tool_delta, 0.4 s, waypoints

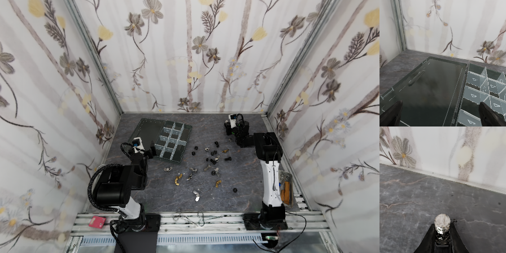R 288 882 750, -38 33 87, 92 1 40, 15. L -250 775 499, -11 16 98, 98 -12 13, 93. Camera 907, 1 77 63, 100 -2 0

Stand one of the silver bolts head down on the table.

R500500500500498500512 L500500500
